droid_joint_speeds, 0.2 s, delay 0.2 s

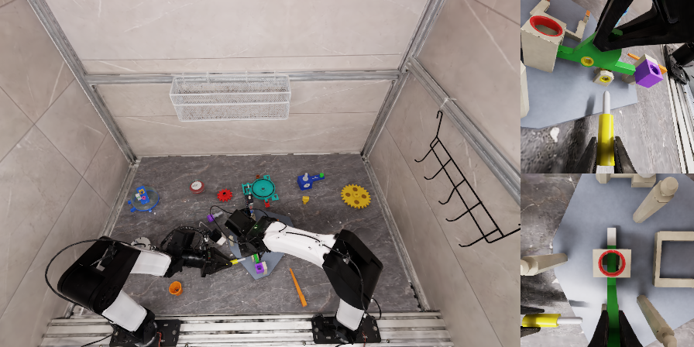R joints 53 101 68 -41 12 34, 251 -22 72, 32 10 -94, 30 -95 0, 10. L joints -23 94 20 22 55 12, 203 67 35, 1 -90 -44, -83 -25 50, 13. Camera -104 -50 896, 64 0 -77, -2 -100 -1

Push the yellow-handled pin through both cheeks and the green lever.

[0.00, -0.01, -0.01, 0.01, 0.01, 0.00, 1.00, 0.00, 0.00, 0.00, 0.00, 0.00, 0.00, 1.00]
